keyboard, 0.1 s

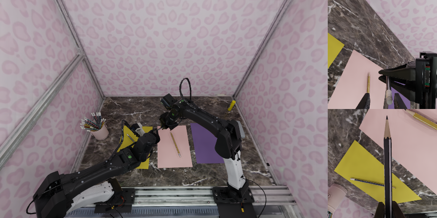R 3 704 449, -41 91 5, 62 31 -72, 6. L -46 655 385, 25 41 87, 63 -76 18, 29. Camera 847, 1 76 65, 100 -1 0

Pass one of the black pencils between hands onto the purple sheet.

R> d13 r1 w1 i2 q1 l1 x6 L> a5 r8 s14
